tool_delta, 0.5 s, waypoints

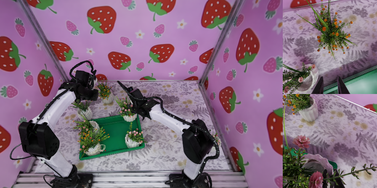R -49 713 500, -30 74 60, 88 -3 48, 11. L -290 683 552, 10 85 51, 98 -1 -18, 25. Camera 887, 0 77 64, 100 0 0

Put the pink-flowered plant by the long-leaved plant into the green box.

R484482475503507501489 L564522540501504501501
